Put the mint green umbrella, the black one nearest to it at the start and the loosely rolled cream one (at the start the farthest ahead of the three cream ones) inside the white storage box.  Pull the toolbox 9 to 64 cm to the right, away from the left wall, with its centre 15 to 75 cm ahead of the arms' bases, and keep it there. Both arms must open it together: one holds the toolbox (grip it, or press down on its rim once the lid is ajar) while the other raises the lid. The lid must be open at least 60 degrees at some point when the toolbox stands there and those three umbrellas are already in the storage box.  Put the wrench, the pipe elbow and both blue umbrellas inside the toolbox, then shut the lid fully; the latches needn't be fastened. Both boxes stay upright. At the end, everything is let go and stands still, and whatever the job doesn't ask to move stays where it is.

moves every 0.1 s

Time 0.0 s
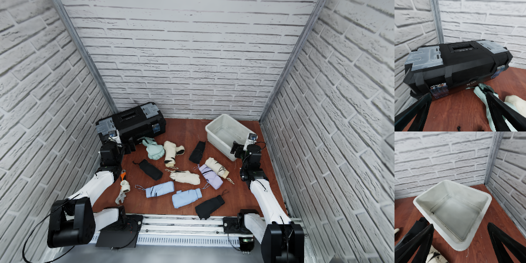C551 R569675370510536593598511485094 L398682378481532593598497521094

R484496497497493500488
R468493493494486499488
R445494488491481498493
R427492485492478498500
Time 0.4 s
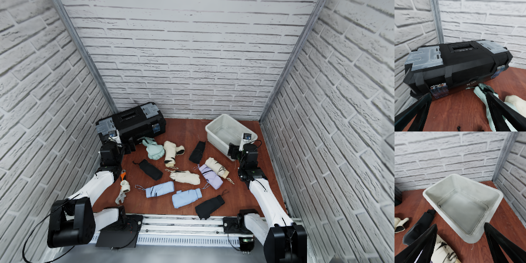C551 R558676368498543590599510497083 L398682378481532593598497521094

R421499482492478497500
R425507481491482496500
R430511483491486496500
R431512485492488496500
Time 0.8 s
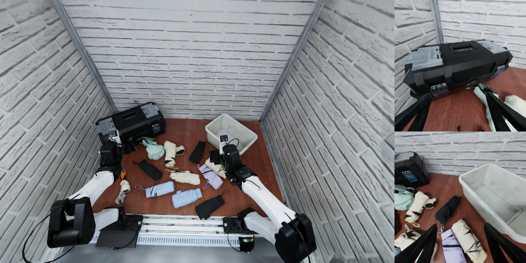C551 R530679362476552582597507524082 L398682378481532593598497521094

R432511486493489496500
R432509488494489497500
R430508489495489497500
R429509489496489497500
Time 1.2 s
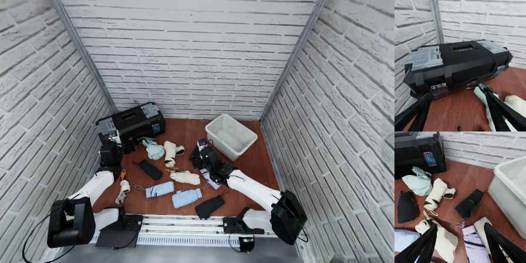C551 R505686356465561571591505540082 L398682378481532593598497521094

R428510489496488497500
R427511489496488497500
R426511490496488497500
R425512488496487496500
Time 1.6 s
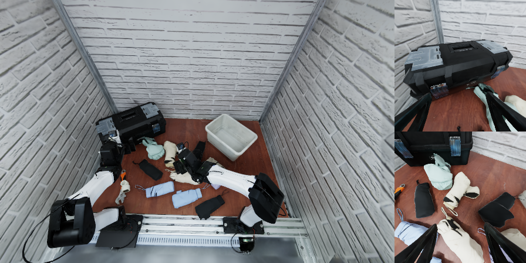C551 R480692352458567561584503555082 L398682378481532593598497521094

R425516487496485495500
R425519486495484495500
R428522486495483494500
R430524485495481492500
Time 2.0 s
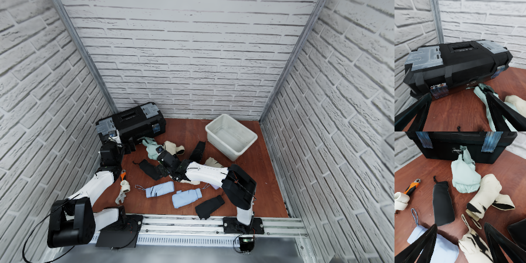C551 R456699349452572551574502567082 L398682378481532593598497521094

R442525487496480492500
R451527488496480491500
R473520491497485492500
R487512492498490495500
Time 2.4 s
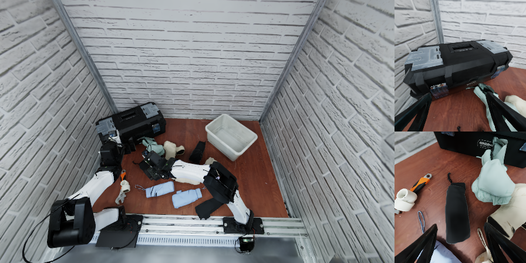C551 R442706348449576540563500578082 L398682378481532593598497521094

R496505492499494496500
R497501494499496498500
R497500496499497499500
R496499496
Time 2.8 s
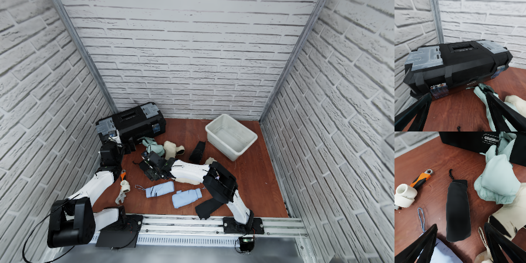C551 R442707347450578538561500580082 L398682378481532593598497521094

R496498497
R496499498
R498502498
R499504499
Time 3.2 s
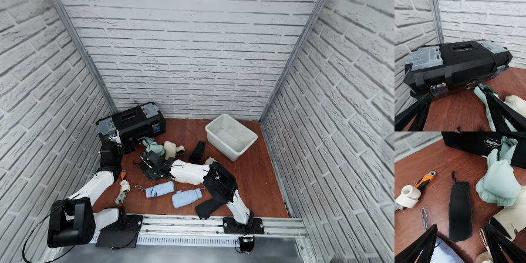C551 R441706346449577537559500580082 L398682378481532593598497521094

R501504500
R501503500
hold
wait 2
R492513505
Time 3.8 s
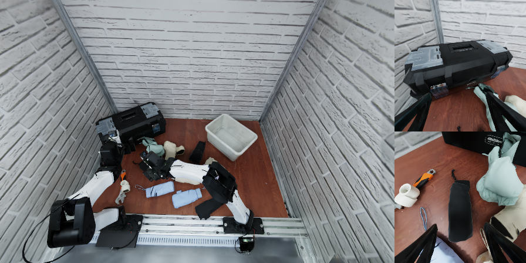C551 R441707346449578537559500581082 L398682378481532593598497521094

R483526510
R477536513
R476539514
R480532514
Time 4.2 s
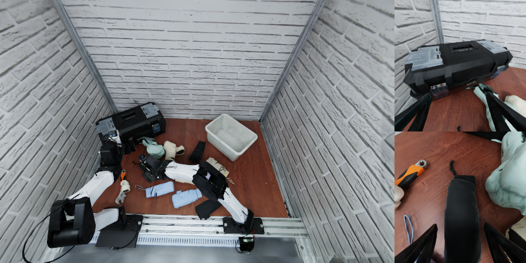C551 R436721348452581535559500581082 L398682378481532593598497521094

R481523515502501504500
R484514514503501505500
R486508513503501505500
R490502511503501504460
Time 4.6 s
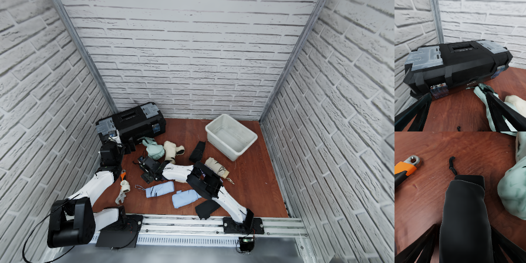C551 R432727351451579536559500581073 L398682378481532593598497521094

R495501509502501502460
R499502507501501501460
R500502506501501501460
R500502506501501501460
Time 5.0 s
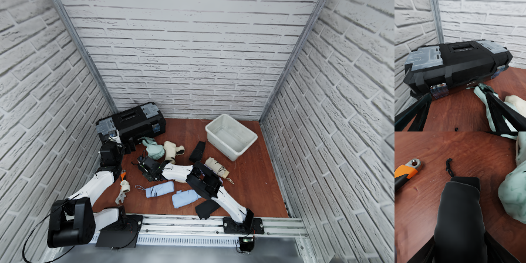C551 R431727351450579536559500581053 L398682378481532593598497521094

R500502506501501501460
R500502505
R499502504
R499501503
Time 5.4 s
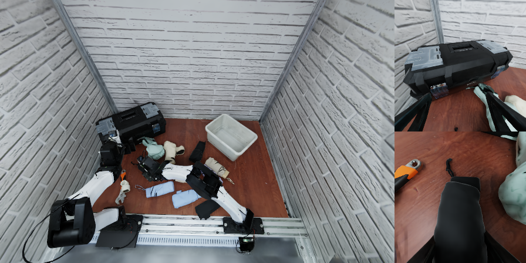C551 R430727351449578536559500581053 L398682378481532593598497521094

R499502502
R500502502
R500502501
R501502501
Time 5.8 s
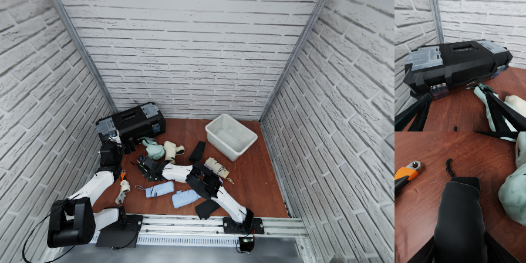C551 R430727351449578537559500581053 L398682378481532593598497521094

hold
R501502501
R502502500
R502501500
hold
R502501500
R505482497 L498493500
R509462495 L496485500
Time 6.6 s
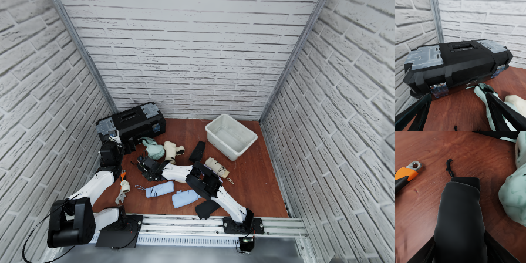C551 R430727351449577537559500581053 L398682378481534592598497521094

R521440496501501498490 L497480501
R532417497504501497490 L498472503
R548406508507502497490 L502473503501499498500
R558400520511502500490 L506479502498499496500
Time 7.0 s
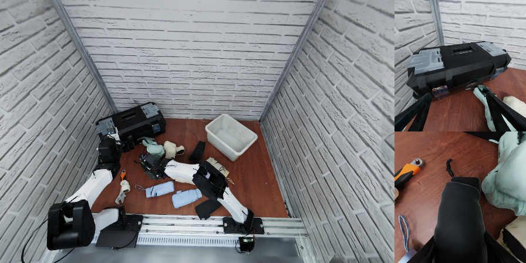C551 R440715351455581537559496581053 L398677379482535592598496521094

R568410530512503500490 L512486502494498493500
R573424533512502498490 L516491502491498491500
R574435531511501496490 L520498502488496489500
R573441528510500495490 L520505501485494488500
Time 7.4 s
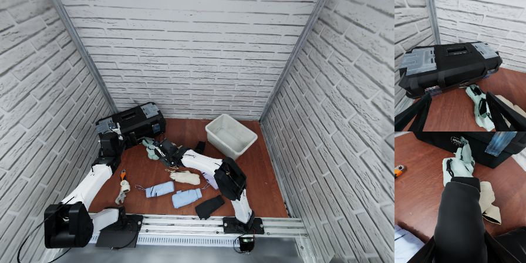C551 R462699363461579546563487576053 L405673380485542589597489521094

R572443526510499496490 L523516501482492488500
R572442526510498497490 L524520500480491489500
R572444525510497497490 L524523499480489490500
R571446524510497496490 L524524499480488491500
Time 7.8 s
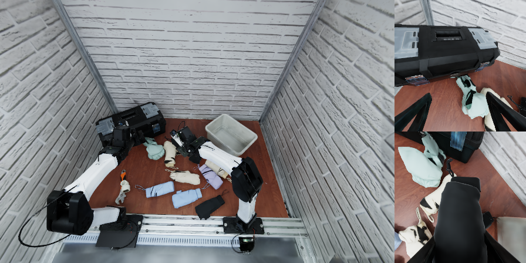C551 R487689376469579553565477572053 L415679382487560579595483528094

R570450523510496496490 L522526498480487493500
R569453522509496495490 L522527498481487494500
R570456522509495495490 L520527498482486496500
R569457522509495494490 L518527498483486498500
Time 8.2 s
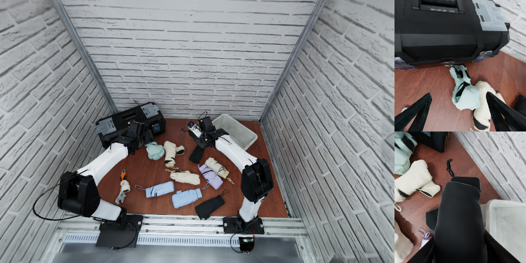C551 R513684387478579557565469569053 L425687384486575565591484539094

R567455524510495495490 L515526499484487500500
R564451526512495495490 L513525498485487501500
R563454528513494495490 L509524498487488503500
R562461529512494493490 L507523498489489504500
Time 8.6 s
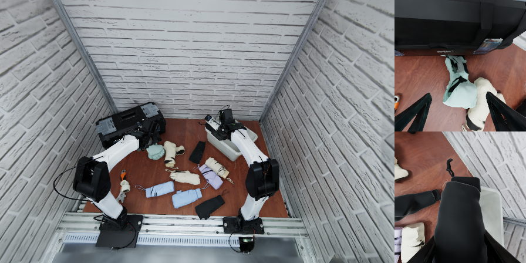C551 R539679397485577562564460566053 L432695385481583552587489549094

R561477530510494492490 L503522498490490505500
R559491532509495490490 L501520499491491505500
R545515528508495491490 L498517499493493505500
R533528526509495491490 L497515499494494505500
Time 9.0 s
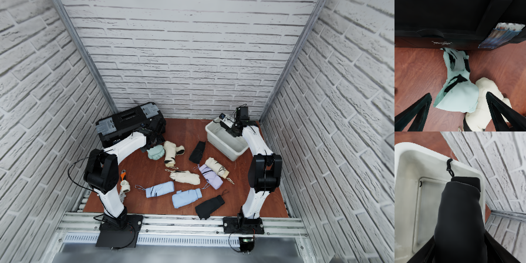C551 R561686406495578563560452564053 L434702386477587544583495555094

R515540520510494495490 L495513499495495505500
R505549516509494498490 L495511501496496505500
R500544516510495500490 L495507500497497505500
R498534519512496501490 L495503499498497505500
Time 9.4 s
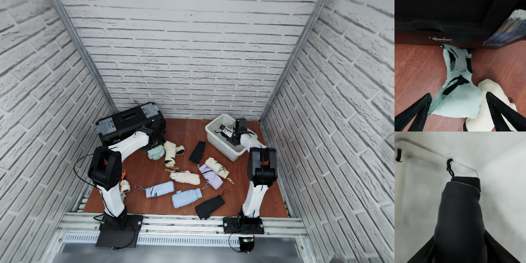C551 R565711406496580559556452568053 L434706386474588540582498557094

R499518521514497502490 L495500498498498504500
R499507521514497502490 L495499498499498504500
R498497519513497502490 L495500498498499504500
R497492517512497502490 L495500498498499504500
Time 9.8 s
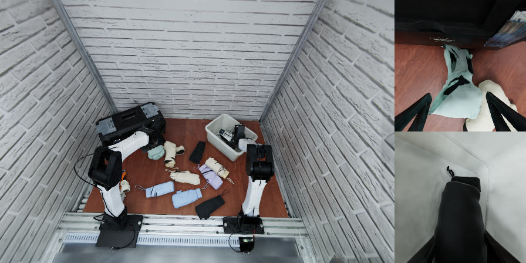C551 R566721410496577564555448565053 L433706386473588540581498558094

R497497511508497502490 L496500498499499504500
R497501507506497502490 L497501498
R497500503503498501514 L498501498
R497499499502498501512
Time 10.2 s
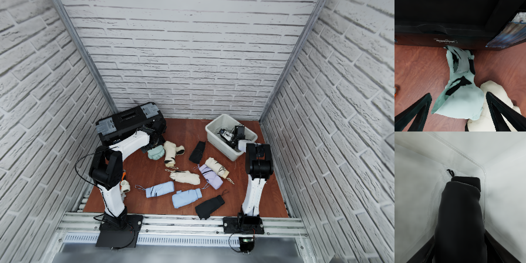C551 R567722413495572569555445562059 L433705386470587539581501558094

R497498497500498501510
R497498496
R497498495
R497498495
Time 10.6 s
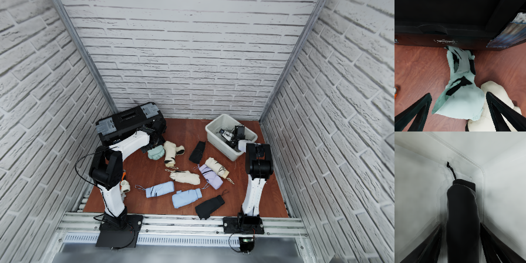C551 R567722413495572569555444562064 L433705386470587539581501559094

R497498495
R497498495
R497499495
R497499495
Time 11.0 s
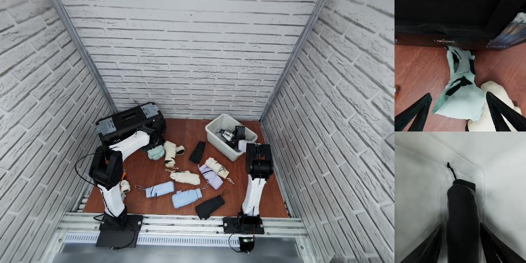C551 R567722413494572569555444562064 L433705386470587539581501559094

R497499496
R498499496
R498499497
R498499498
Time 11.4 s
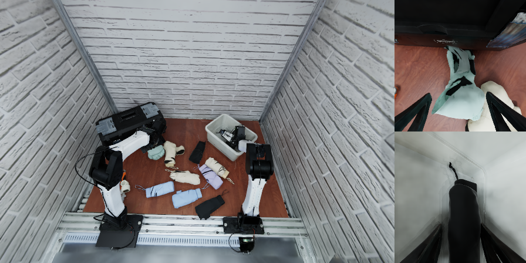C551 R566722412493572569555445563064 L433705386470587539581501559094

R499498499
hold
hold
R500498501
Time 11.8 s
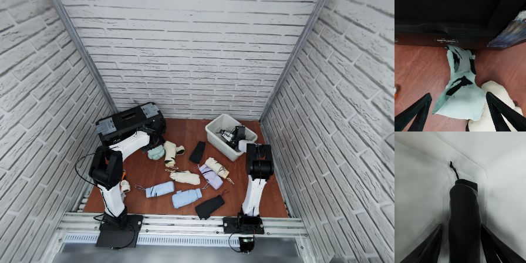C551 R566722412493573568555446564064 L432706386470587539581502559094

R500498501
R500498502
R501498502
R501498502
R501498502
R500498501
R500498501 L498514504
R501498502 L495528509
R501498501 L494538511
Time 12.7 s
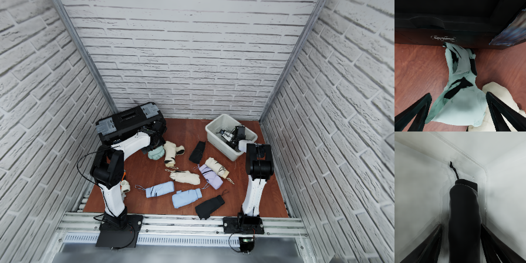C551 R566722412493573568555446564064 L432711386470587539581502559094

R501498502 L493540513
R500498501 L493532515
R500498502 L494526516503501498500
R500499501 L496519515503502498500
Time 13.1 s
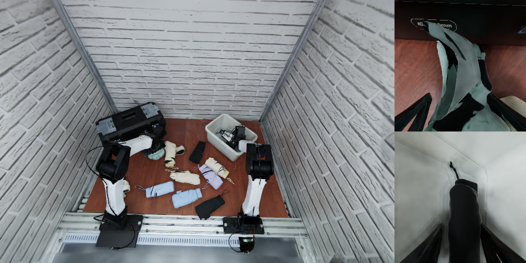C551 R566722412493573568555446564064 L430723388469587537581503559094

R501499501 L497516512
R501499501 L498508509501502499460
R500499501 L499503506501501499460
R500499501 L499500504500501499460
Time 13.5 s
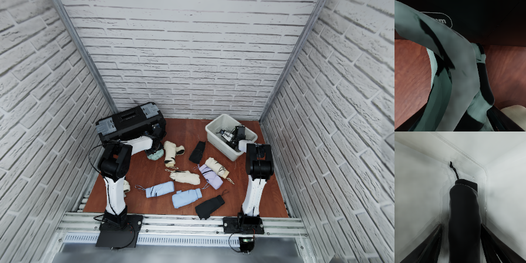C551 R566722412493573568555446564064 L430726390470587539581502559063

R500498501 L499500503500501499460
R501499501 L499500503500501499460
L499500503500501499460
L499500503
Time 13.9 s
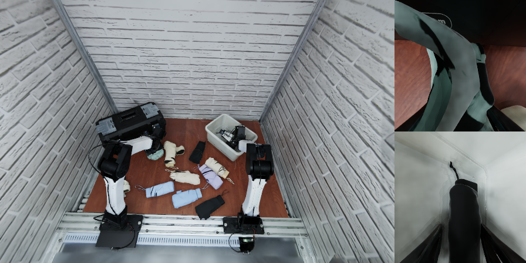C551 R566722412493573568555446564064 L430726390470587539581502558063

L499500502
hold
hold
hold
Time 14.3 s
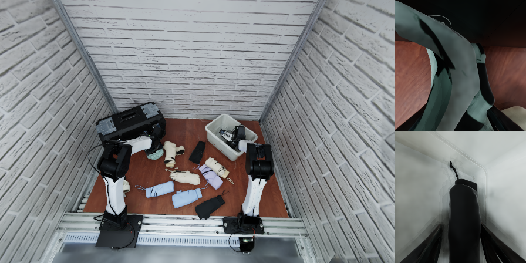C551 R566722412493573568555446564064 L429726391471587539581501558063

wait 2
L504482494
L508465488
L512443476500498500490
L515423467501496500490
L515423452504492499490
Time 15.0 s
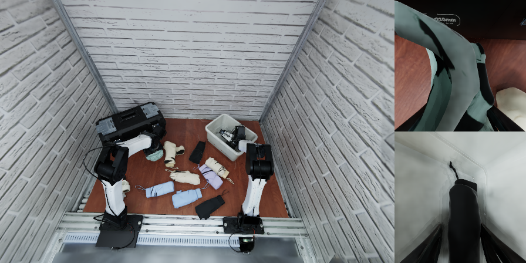C551 R566722412493573568555446564064 L432717384471589534581504558063

L511435438505488499490
L500470426503484501490
L491502420500482503490
L487523433500482504490
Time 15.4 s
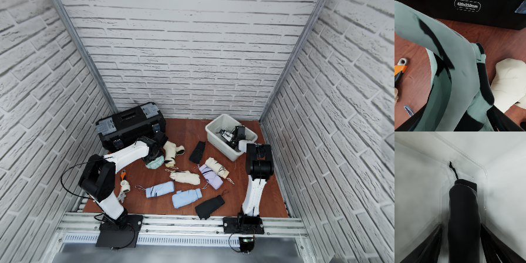C551 R566722412493573568555445564064 L435710362469590531575503566063

L488527449503484504490
L491520472508487503490
L495515487511490502490
L498507498512492501490
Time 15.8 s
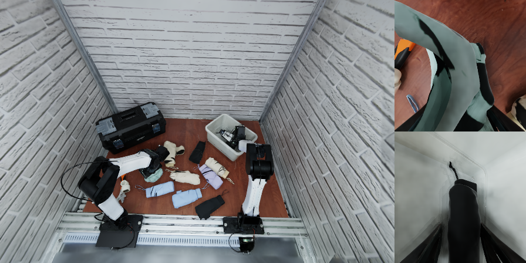C551 R566722412493573568555445564064 L433722350464590524567507574063

L498504502511494501490
L498504503509496502490
L496507502507497504490
L496504501505498504518
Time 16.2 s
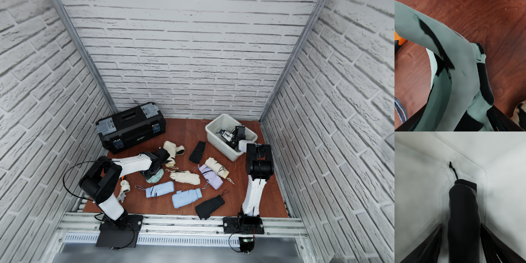C551 R566722412493573568555445564064 L433725350465589528564501577064

L496500501505499504518
L497498498503499503516
L495498496502499504500
L495497495501499504500
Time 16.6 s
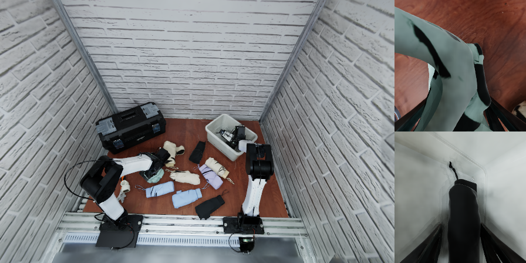C551 R566722412493573568555445564064 L433725352465589530563499577080

L495497495501500504500
L495498495501500504500
L496498496
L497497498
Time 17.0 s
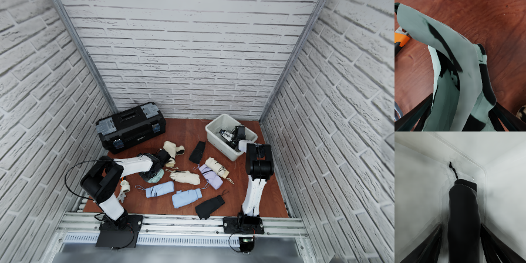C551 R566722412493573568555445564064 L432726351462587531563501577080

L499497499
L499498499
L500498500
L501498500
L500498500
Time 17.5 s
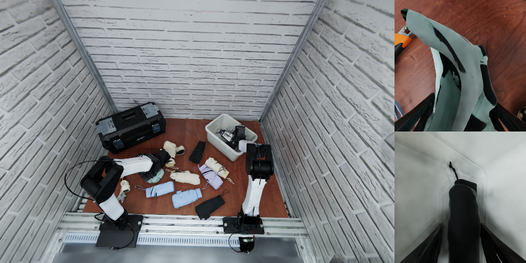C551 R566722412493573568555445564064 L432725350461587531563501577080

hold
hold
hold
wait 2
R498480499 L505481496
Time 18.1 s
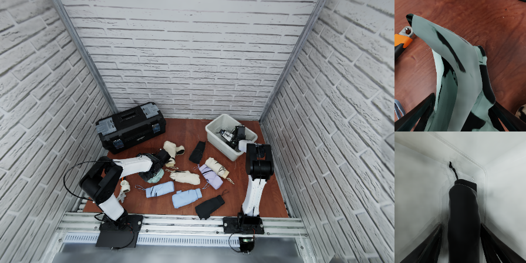C551 R566722412493573568555445564064 L432725350461587531563501577080

R496461497 L510462492
R494436494 L509442497495508498500
R493419495 L505431505490516497500
R491416492 L490435516485526497500
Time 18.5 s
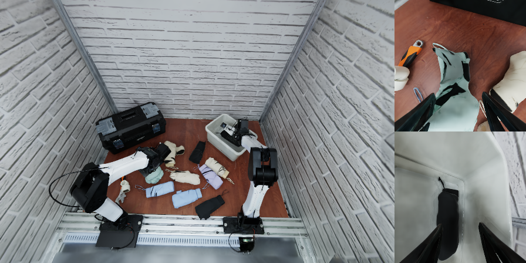C551 R566700413494569572555442560064 L435706352466588534570499572080

R489424486496500500500 L477443523481533498500
R487435480491500501526 L469451531481539499460
R486442477488500503526 L470454538483545498460
R467463467486499506514 L472458545487549498460
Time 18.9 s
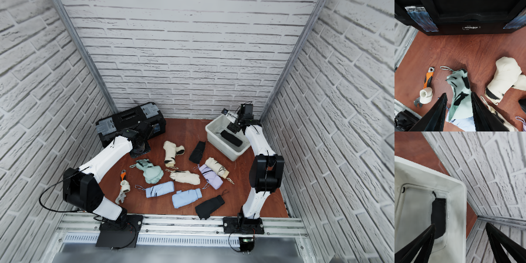C551 R562671412492567574556441559089 L423687364477592530587506549036

R448485457485498507500 L473464550489551498460
R432513449483498509500 L474470552493552499469
R427526451484499509500 L474471554497552499493
R432535453484501509500 L474473554502551500500
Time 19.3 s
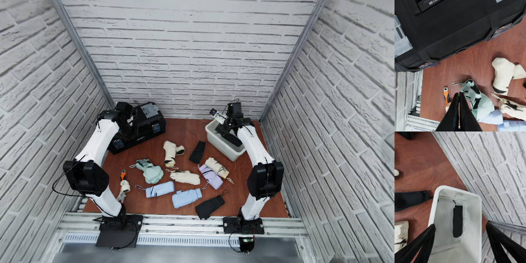C551 R539669399482573566557453567089 L411674381490594533599508508000

R436536457485502509500 L474474556506550501500
R437533460487503509500 L475479555510549504500
R437529462488503509500 L476482555513547506500
R436527463489503508500 L478487552516545508500
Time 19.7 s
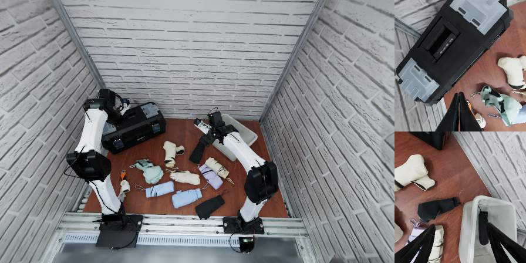C551 R516679385474579555559468574089 L399666397500591542594515469000

R436525465489504508500 L478489553519543510500
R435528466489504507500 L477493553520541512500
R435534468488504506500 L476494558523540514500
R434541468487504504500 L478501558523539516500
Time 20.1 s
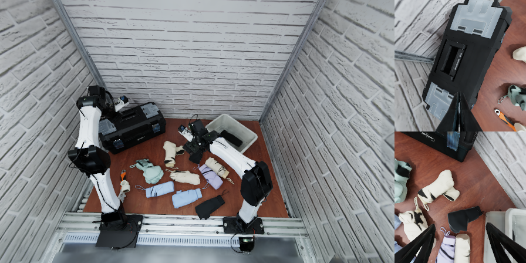C551 R493683373465581548560480577089 L390666408506585552575531441000

R434543469486504503500 L480507555522538518500
R432538470488505503500 L486518546518535516500
R431531471490505503500 L489526540515532514500
R431530470491505502500 L495520530511523509500
